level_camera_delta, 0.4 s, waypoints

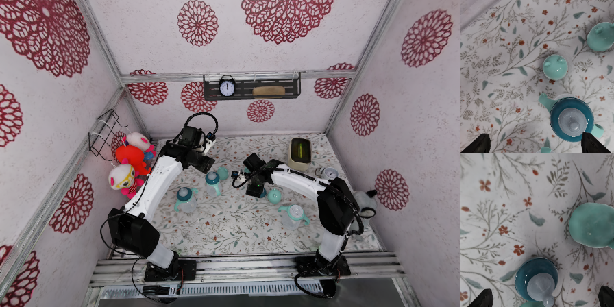R 93 797 475, -15 93 33, 25 -29 92, 86. L -128 647 509, 18 82 54, 81 18 -55, 77. Camera 895, -1 76 64, 100 2 0

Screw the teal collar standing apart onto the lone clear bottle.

R544517506462471477499 L500500500500500500499
